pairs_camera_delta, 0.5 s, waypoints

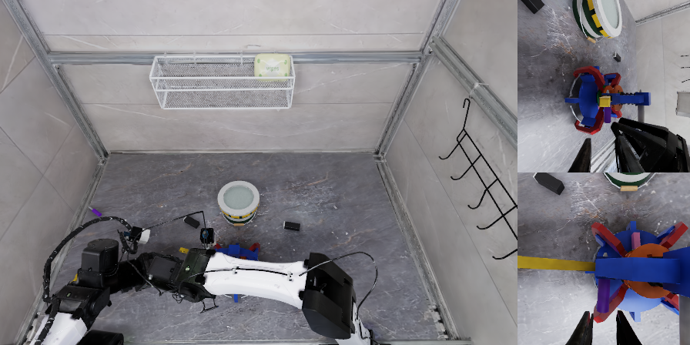R -121 265 773, 3 19 98, 100 -2 -3, 22. L -222 238 764, 74 -4 67, 55 -53 -64, 21. Camera 885, 0 -65 -76

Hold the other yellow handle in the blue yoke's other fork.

R: position x=-1 y=-11 z=-27 rotation rx=+0.3 ry=-1.4 rz=+2.2 grip=-1 | L: position x=+0 y=-6 z=-6 rotation rx=+0.5 ry=+0.4 rz=+0.0 grip=-1
